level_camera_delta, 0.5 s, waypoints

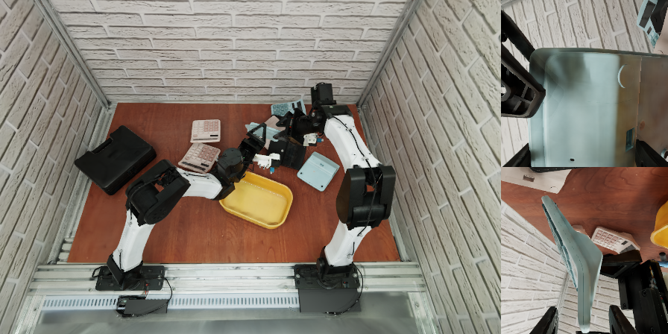R 105 702 550, -68 67 31, -22 22 -95, 44. L 43 722 560, 47 -8 88, -24 95 22, 77. Camera 911, 2 86 50, 100 -2 0

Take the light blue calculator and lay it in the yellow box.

R496517502498499499456 L490472499505497495483
